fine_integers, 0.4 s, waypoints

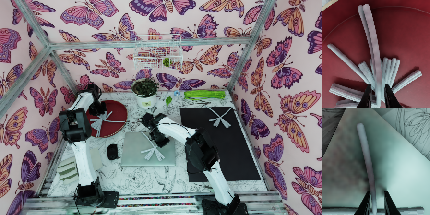R 302 20 29, 5 -5 -100, -74 -68 0, 20. L 484 437 35, 17 8 -98, 41 -91 -1, 19. Camera -102 -29 881, 62 6 -78, 8 -100 -2
30205,2046,2900,28496,-12547,1040,1964,48351,43688,3513,-30132,-6430,-2924,1905

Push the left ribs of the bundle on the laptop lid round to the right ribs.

29779,1404,7043,28897,-11663,1002,1072,46685,40978,7595,-31015,-5704,-2430,1042
